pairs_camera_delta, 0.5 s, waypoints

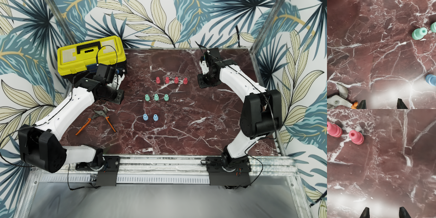R 207 -130 913, -7 10 99, 98 -19 9, 31. L -214 -59 861, 15 6 99, 94 29 -16, 31. Camera 879, -2 -46 -89

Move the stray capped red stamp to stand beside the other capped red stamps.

R: position x=+50 y=+44 z=-40 rotation rx=+1.6 ry=+3.5 rz=+5.7 grip=+1 | L: position x=+0 y=+0 z=+0 rotation rx=-0.1 ry=+0.0 rz=+0.0 grip=+1
